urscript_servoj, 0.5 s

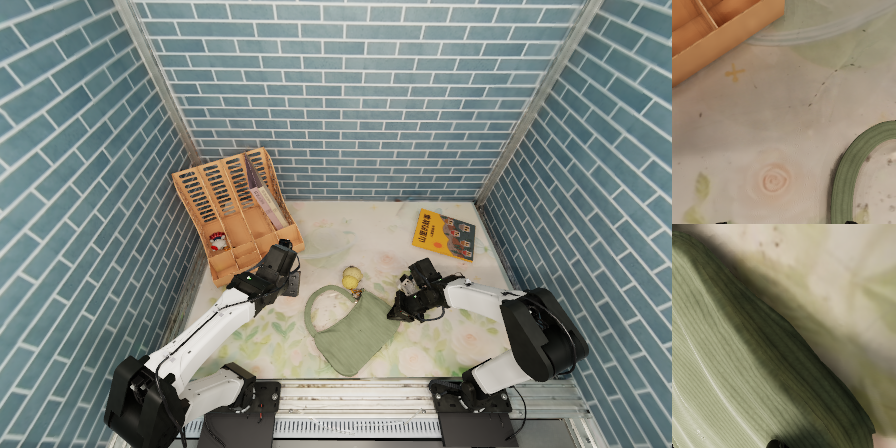R joints 23 89 39 -26 -33 36, 214 -118 37, -2 58 -82, -18 -80 -57, 3. L joints -27 66 48 -39 -12 -18, 276 201 156, 58 -7 -81, -12 -99 0, 53. Camera -120 61 882, 64 -1 -77, 0 -100 1
servoj([0.4002, 1.5452, 0.6778, -0.4580, -0.5702, 0.6362]) # right
rq_move(248) # right
servoj([-0.4724, 1.1532, 0.8427, -0.6771, -0.2036, -0.3068]) # left
rq_move(110) # left

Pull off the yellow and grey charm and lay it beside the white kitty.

servoj([0.4016, 1.5704, 0.6537, -0.5066, -0.5032, 0.6329]) # right
rq_move(243) # right
servoj([-0.9993, 1.3759, 0.8855, -0.4610, -0.4503, -0.5335]) # left
rq_move(51) # left
